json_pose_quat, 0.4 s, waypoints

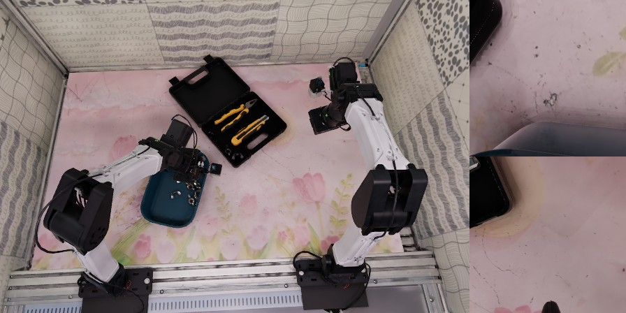R 403 -300 138, 24 7 -97, 25 -97 -1, 0. L 313 66 26, 6 -41 -91, -95 26 -18, 19. Camera -8 -29 924, 38 -2 -92, -5 -100 0
{"right": {"position": [0.403, -0.300, 0.138], "rotation": [0.021, -0.984, -0.127, -0.125], "gripper": 0.000}, "left": {"position": [0.313, 0.066, 0.026], "rotation": [0.100, 0.580, -0.786, 0.188], "gripper": 0.019}}

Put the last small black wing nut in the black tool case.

{"right": {"position": [0.403, -0.301, 0.138], "rotation": [0.020, -0.984, -0.128, -0.126], "gripper": 0.001}, "left": {"position": [0.316, 0.065, 0.022], "rotation": [0.093, 0.578, -0.789, 0.189]}}
